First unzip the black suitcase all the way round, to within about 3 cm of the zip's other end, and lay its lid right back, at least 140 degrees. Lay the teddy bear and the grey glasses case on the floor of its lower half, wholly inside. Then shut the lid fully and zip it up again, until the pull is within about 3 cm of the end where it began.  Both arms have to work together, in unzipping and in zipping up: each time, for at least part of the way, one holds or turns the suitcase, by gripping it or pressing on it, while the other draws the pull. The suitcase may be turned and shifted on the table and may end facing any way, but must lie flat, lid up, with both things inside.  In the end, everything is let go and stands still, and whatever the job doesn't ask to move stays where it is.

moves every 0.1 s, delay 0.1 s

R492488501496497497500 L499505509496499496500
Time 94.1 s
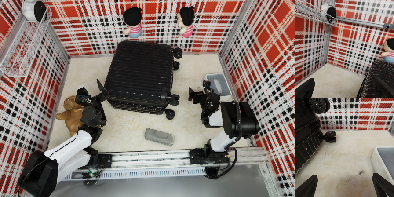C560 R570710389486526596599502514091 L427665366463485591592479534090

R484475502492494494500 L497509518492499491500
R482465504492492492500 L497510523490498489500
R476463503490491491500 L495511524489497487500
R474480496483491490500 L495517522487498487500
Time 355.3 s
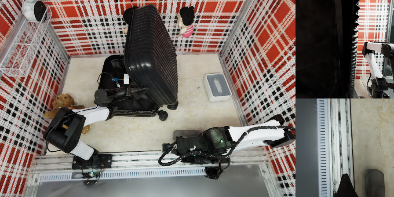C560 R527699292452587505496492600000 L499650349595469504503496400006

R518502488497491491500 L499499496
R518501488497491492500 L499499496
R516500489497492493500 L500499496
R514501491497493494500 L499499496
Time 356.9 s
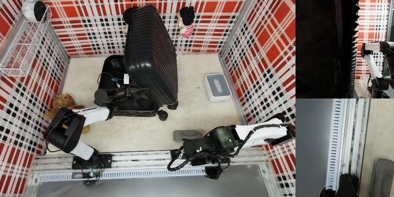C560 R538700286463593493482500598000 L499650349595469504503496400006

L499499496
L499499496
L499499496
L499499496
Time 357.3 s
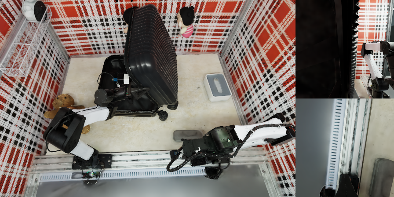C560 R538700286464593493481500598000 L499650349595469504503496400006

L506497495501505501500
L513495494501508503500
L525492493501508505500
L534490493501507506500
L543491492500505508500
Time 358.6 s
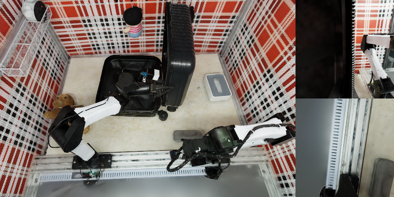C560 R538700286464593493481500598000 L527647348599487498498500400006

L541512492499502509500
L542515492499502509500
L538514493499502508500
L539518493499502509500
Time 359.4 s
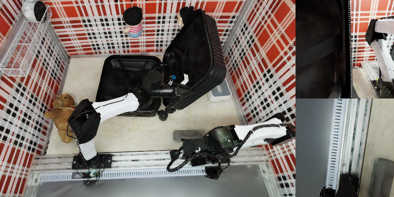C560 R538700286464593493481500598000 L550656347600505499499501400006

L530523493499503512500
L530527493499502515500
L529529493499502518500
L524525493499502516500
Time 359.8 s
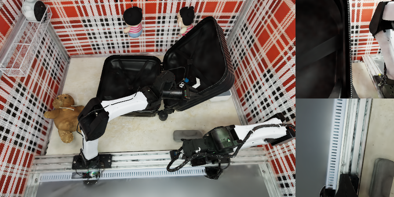C560 R538700286464593493481500598000 L559663346598519499498502400006

L523529493499502517500
L522530493499502518500
L517526493499502516500
L516528493499502516500
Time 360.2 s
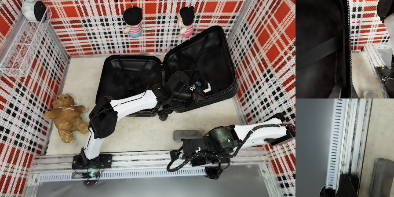C560 R538700286464593493481500598000 L567673346593537499498502400006

L513526493499502515500
L510520494498502512500
L506520493498502511500
L503518493497502509500
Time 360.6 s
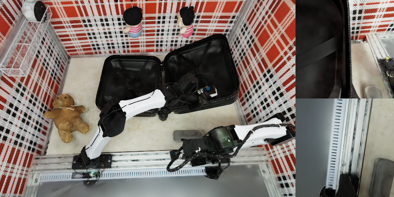C560 R538700286464593493481500598000 L572681346587550500498503400006

L502516493497502508500
L500517493496502508500
L499518492496502507500
L499519492496502507500
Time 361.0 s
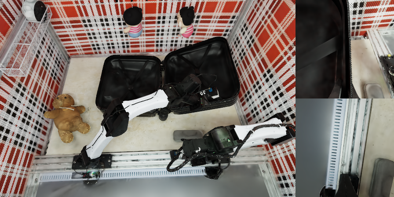C560 R538700286464593493481500598000 L573685346584555500498503400006

L498518492496502507500
L498519492495501508500
L497519492495501508500
L497520493495501508500
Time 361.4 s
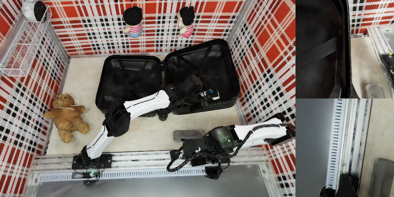C560 R538700286464593493481500598000 L573687345582557500497503400006

L496520493495501508500
L496517493495501507500
L495515493495501506500
L495515493495501506500
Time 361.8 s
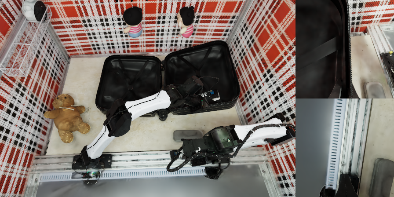C560 R538700286464593493481500598000 L574688345581558499497503400006

L495515493495501506500
L495515494495501506500
L495515494495501506500
L495515494495501506500
L495515494495501506500
L496515494495501505500
L496514494495501505500
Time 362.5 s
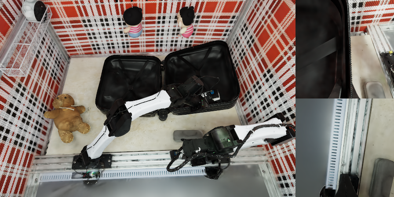C560 R538700286464593493481500598000 L574688345581559499497503400006

L496513494496500504500
L496513495496500504500
L496513495496500504500
L496513495496500504500
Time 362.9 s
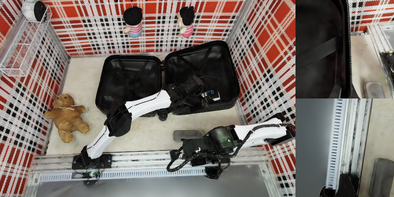C560 R538700286464593493481500598000 L574688345581559499497503400006

L496513495496500504540
L497512495496500504540
L500507500501500501528
L506495508507499496505
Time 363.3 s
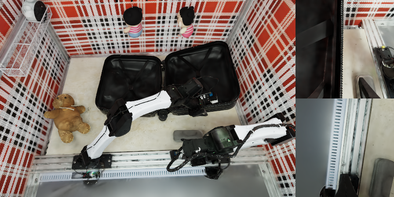C560 R538700286464593493481500598000 L571693341576564492496492400045

L507494509508499496500
L507495509508500496500
L507494509508500496500
L508494509508500496500
L508494510509499495500
L508493510509499495500
L508494510509499495500
L508495509509499496500
L508495510509499496500
L508494510509499496500
L508495510509499496500
L508494510509499496500
L494492511509499495500
L480490512509499495500
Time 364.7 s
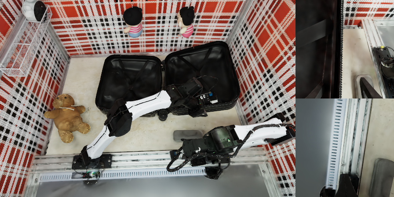C560 R538700286464593493481500598000 L571693341576564491496491400049

L466488514509499495500
L461483518509499495500
L460479519510499494500
L462469519512500491500
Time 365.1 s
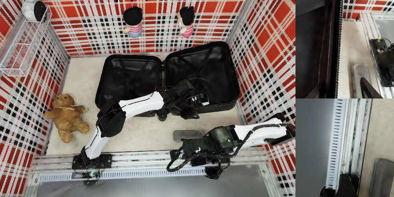C560 R538700286464593493481500598000 L559697340574566489497487401050

L464460518514500489500
L467451519516501486500
L468447520517502485500
L468447520518502484500
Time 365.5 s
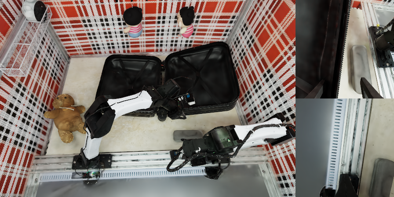C560 R538700286464593493481500598000 L544699340572568487500482402050

L467449519518503485500
L466452520518502485500
L472460529515495490500
L477469538512488495500
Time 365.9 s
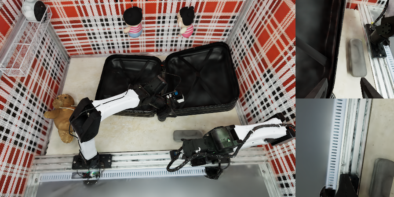C560 R538700286464593493481500598000 L531694341575565487499482402050

L482475545510482498500
L482476551509478499500
L481475556510475500500
L479475558511473501500
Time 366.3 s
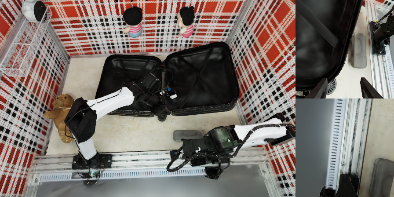C560 R538700286464593493481500598000 L523696345571569489513472405050

R501501515503502497520 L480473556513475501505
R502501531506505493520 L481470555514476500505
R503502539508506490514 L484468552516479499500
R511503540507502487522 L485466552517480498500
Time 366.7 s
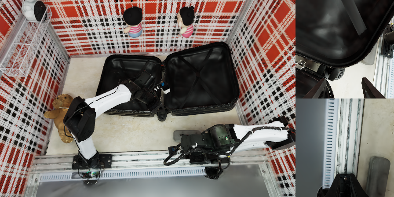C560 R537700292466594498488498599019 L516699351565576496536464414054

R517504539506500486522 L485464552518480498500
R521503539505499485512 L484463553518481498500
R526502536502498484522 L483462553518480499500
R530502533499498484522 L482462553519480499500
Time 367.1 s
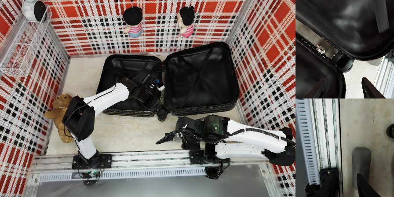C560 R539700306478597507496492600045 L510701356560580500552462424054

R533502531497498484512 L482462553519481499500
R536506526494497485520 L480462553519480500500
R538509523492497486520 L478462554519479500500
R536511516491496488511 L480461552520481500500
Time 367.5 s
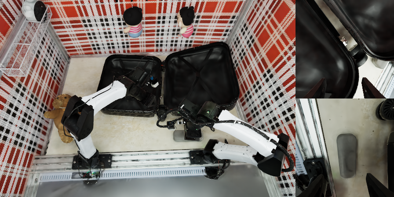C560 R547701319493600506502494600075 L504703360554584505566461436054

R524523505492494492500 L479462551520481500506
R514533496495493495500 L478461550520481500506
R509544491496494497500 L477461551520481500500
R507533492497496498500 L472461552519478502500
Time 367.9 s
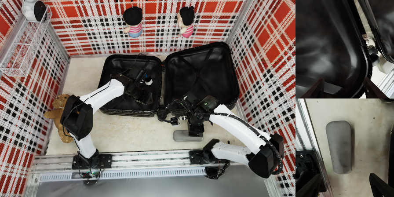C560 R553708323500600501501499600081 L497704364547588508578462450060

R504517497 L468462553519476503500
R501505499 L463462553518474504500
R504504496 L460463552518473505500
R506504493497499498500 L458463551518473505505
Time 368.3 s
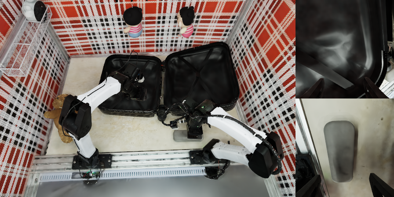C560 R553713323499600501499499600081 L488705368539591512589465471060

R507504492496500498500 L458463549518473506505
R507504492496500498500 L456463548518472506500
R505503493497500498500 L455463547519472507500
R503502494 L453463545519472508500
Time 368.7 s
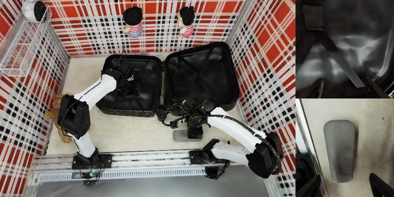C560 R554714323500600500498500600081 L477705372529595515596471497064

R502501496 L452462544519473509500
R501500497 L451462542519473509500
L450462541519473509500
L448463538519473510506
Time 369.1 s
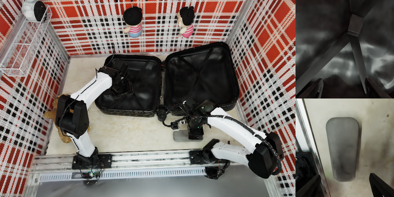C560 R555714322501600499498501600081 L466705375518597516595479523064

L447463536519473511506
L446462535520473512505
L445461533520473513500
L447461532520474513500
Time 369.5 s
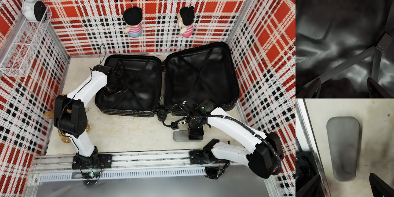C560 R555714322501600499498501600081 L454705375506599515587487548071

L451461531520477513500
L456461530520481512500
L465463530520488511500
L467463529520490511500
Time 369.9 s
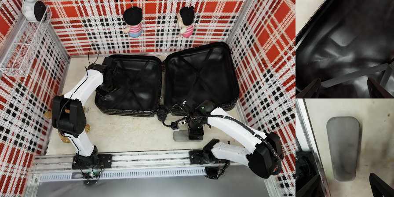C560 R555714322501600499498501600081 L444704375496599514574494566071

L469464529520491511500
L469463529520492511500
L469463530521493510500
L469464529520493510500
